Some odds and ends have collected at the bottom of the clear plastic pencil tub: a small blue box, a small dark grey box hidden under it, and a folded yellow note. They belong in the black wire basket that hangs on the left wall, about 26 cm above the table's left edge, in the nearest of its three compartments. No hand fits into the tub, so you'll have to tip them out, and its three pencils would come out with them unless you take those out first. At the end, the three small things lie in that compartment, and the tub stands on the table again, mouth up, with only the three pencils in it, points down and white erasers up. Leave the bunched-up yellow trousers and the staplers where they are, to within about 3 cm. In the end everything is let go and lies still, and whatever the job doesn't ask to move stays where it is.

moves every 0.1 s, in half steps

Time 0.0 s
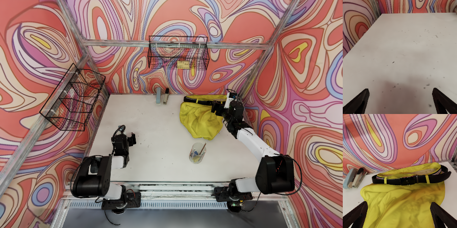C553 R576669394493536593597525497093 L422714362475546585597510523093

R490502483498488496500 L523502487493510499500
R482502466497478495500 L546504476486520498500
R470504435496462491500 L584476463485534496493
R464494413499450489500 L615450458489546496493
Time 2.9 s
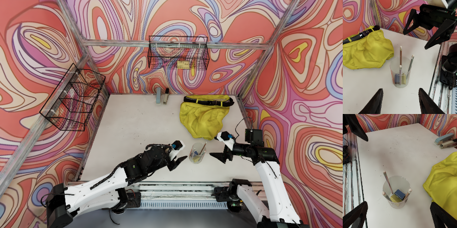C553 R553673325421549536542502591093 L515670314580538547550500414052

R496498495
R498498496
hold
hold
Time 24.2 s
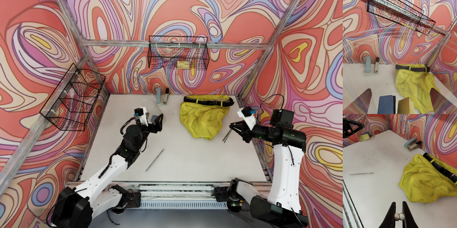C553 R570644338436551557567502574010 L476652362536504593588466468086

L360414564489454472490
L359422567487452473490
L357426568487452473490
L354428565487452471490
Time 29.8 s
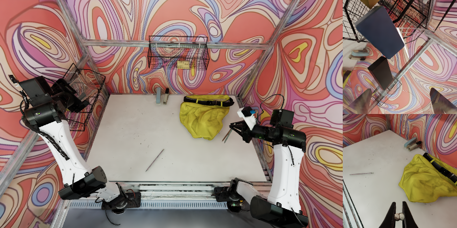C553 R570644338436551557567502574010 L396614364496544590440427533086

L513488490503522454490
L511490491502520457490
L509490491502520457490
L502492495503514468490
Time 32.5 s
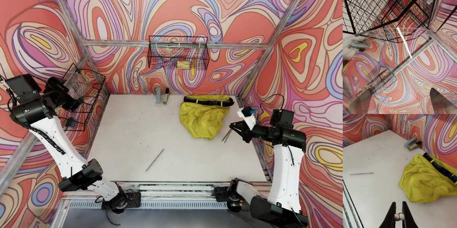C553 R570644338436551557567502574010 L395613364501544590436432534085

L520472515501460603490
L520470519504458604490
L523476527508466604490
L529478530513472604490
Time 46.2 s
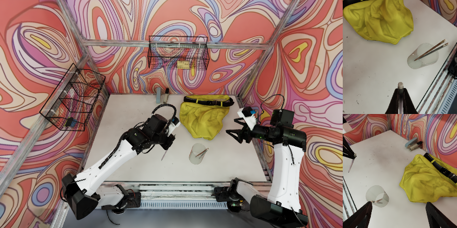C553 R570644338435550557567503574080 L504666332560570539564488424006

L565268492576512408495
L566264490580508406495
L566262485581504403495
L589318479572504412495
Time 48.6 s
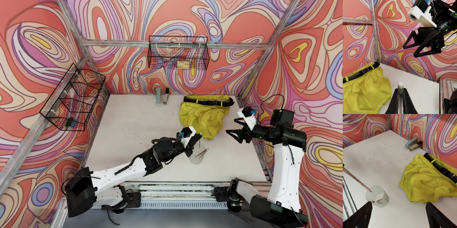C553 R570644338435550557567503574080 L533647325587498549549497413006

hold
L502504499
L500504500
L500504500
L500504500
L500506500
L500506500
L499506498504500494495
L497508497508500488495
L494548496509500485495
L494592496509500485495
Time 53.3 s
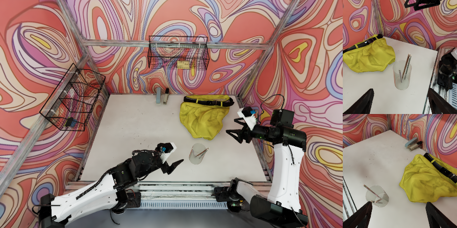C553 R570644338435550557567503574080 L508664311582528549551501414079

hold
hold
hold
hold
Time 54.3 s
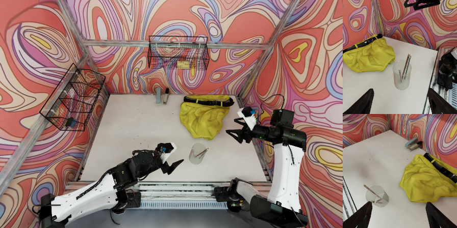C553 R570644338435550557567503574080 L508664311582528549551501414079

done
